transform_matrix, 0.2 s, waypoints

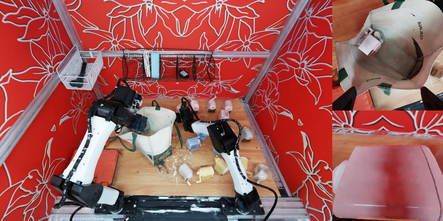R 582 -53 13, 85 8 -53, 10 -100 1, 84. L 288 209 302, 43 -15 -89, -33 -94 0, 92. Camera -135 67 880, 65 0 -76, 0 -100 0
right matrix: 0.524 0.098 0.846 0.582 0.060 -0.995 0.078 -0.053 0.850 0.010 -0.527 0.013; gripper: 0.084
left matrix: 0.843 -0.327 0.427 0.288 -0.290 -0.945 -0.152 0.209 0.453 0.005 -0.891 0.302; gripper: 0.092

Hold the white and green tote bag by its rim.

right matrix: 0.518 0.110 0.848 0.551 0.060 -0.994 0.092 -0.055 0.853 0.003 -0.522 0.063; gripper: 0.083
left matrix: 0.844 -0.317 0.432 0.289 -0.280 -0.948 -0.149 0.208 0.457 0.005 -0.889 0.302
